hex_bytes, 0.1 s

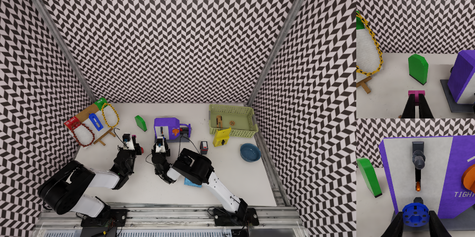R -100 815 493, -3 6 100, 100 1 3, 35. L -246 737 461, -5 11 99, 100 0 5, 4. Camera 878, 0 78 63, 100 0 0

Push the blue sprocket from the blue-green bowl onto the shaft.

7FC7FB81B800800800BD6800800800800800800FFF
